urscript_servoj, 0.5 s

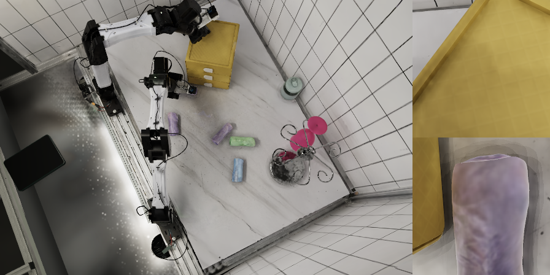R joints 63 150 138 -61 20 103, 304 181 45, 43 10 -90, -59 -72 -36, 61. L joints -5 101 93 -39 -1 0, 487 265 236, 69 -5 -73, -8 -100 0, 0. Camera 163 -364 1391, 10 20 -97, 89 -45 0
servoj([1.0913, 2.6227, 2.4128, -1.0692, 0.3482, 1.8046]) # right
rq_move(86) # right
servoj([-0.0903, 1.7555, 1.6175, -0.6745, -0.0102, 0.0006]) # left
rq_move(255) # left

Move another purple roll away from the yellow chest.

servoj([1.0817, 2.6900, 2.3619, -0.9657, 0.3246, 1.7768]) # right
rq_move(96) # right
servoj([-0.0928, 1.7646, 1.6165, -0.6992, -0.0099, -0.0033]) # left
